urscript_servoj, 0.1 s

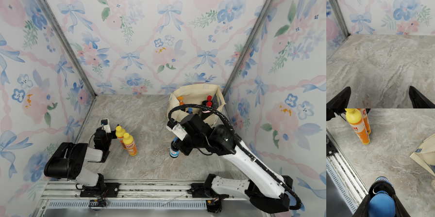R joints 53 64 86 -77 -1 0, 151 -109 308, 34 46 -82, 80 -60 -1, 31. L joints -2 88 13 59 -8 -1, 362 311 93, 95 10 -29, 10 -99 -2, 92. Camera -126 -41 889, 63 0 -78, 0 -100 1
servoj([0.9171, 1.1120, 1.4997, -1.3426, -0.0090, -0.0065]) # right
rq_move(169) # right
servoj([-0.0353, 1.5351, 0.2250, 1.0295, -0.1456, -0.0099]) # left
rq_move(0) # left

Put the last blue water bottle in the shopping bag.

servoj([0.7243, 1.1956, 1.7599, -1.5330, -0.0236, -0.0482]) # right
rq_move(255) # right
